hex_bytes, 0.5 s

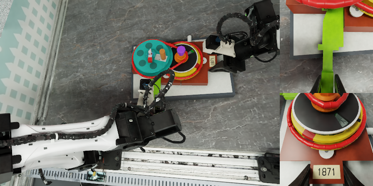R 114 662 319, -71 70 6, 8 0 100, 50. L -96 661 167, 4 83 55, 100 1 -9, 18. Camera 712, -19 93 32, 98 20 0

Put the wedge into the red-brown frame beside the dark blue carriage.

7F77DF80C821801801E6B8AB80E8627F38267E9FFF
